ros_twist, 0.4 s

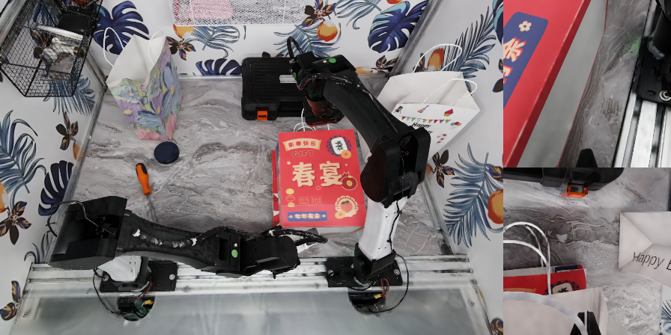R 388 -226 184, 26 -37 -89, -3 -93 38, 3. L 60 -114 101, 37 -67 -64, -93 -33 -19, 0. Camera -138 4 837, 50 -1 -87, -2 -100 0

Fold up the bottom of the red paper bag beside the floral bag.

right_twist: {linear: {x: 0.010, y: 0.000, z: -0.102}, angular: {x: 0.00, y: 0.05, z: -0.01}}
right_gripper: {position: 0.000}
left_twist: {linear: {x: 0.058, y: -0.003, z: -0.016}, angular: {x: 0.00, y: 0.03, z: -0.01}}
left_gripper: {position: 0.000}
